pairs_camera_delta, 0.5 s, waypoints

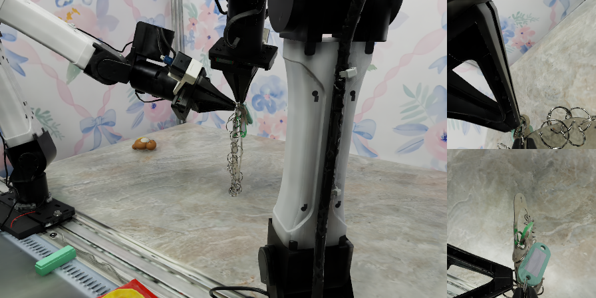R 31 -98 649, -2 75 66, 94 25 -25, 2. L 8 -84 673, 92 33 -22, -38 89 -24, 2. Camera 361, -1 -95 -31

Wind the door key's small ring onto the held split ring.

R: position x=-5 y=+15 z=-4 rotation rx=-6.9 ry=-2.9 rz=+1.5 grip=-2 | L: position x=-2 y=+2 z=-3 rotation rx=+2.4 ry=+1.7 rz=+0.0 grip=-2
